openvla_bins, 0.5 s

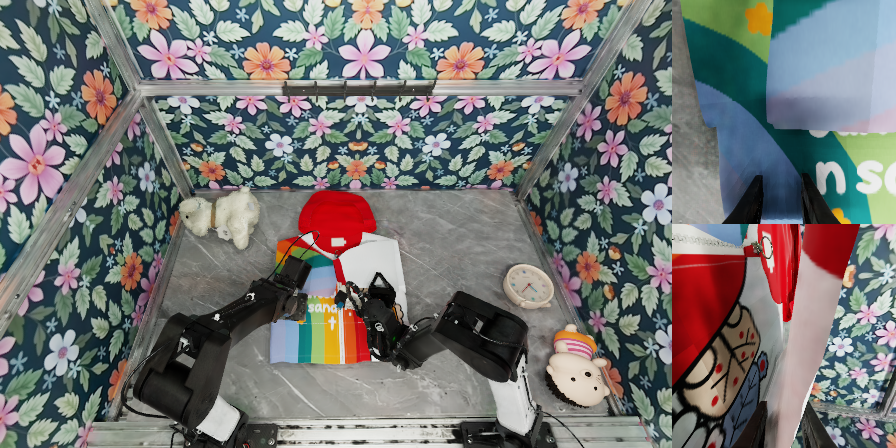R 114 151 950, 4 -64 77, 8 -76 -64, 27. L -125 223 930, -3 30 95, 100 9 1, 27. Camera 902, 0 -61 -79

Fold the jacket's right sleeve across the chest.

130 145 108 128 128 129 73 126 128 129 129 125 127 0
